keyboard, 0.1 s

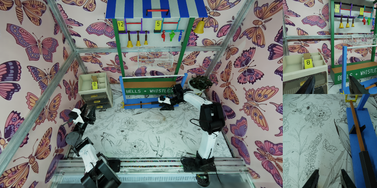R 148 775 492, -76 64 -5, -8 -2 100, 32. L -305 575 370, 26 -27 93, 96 1 -27, 50. Camera 903, -1 78 63, 100 1 0

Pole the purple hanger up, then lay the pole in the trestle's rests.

R> d10 r3 s7
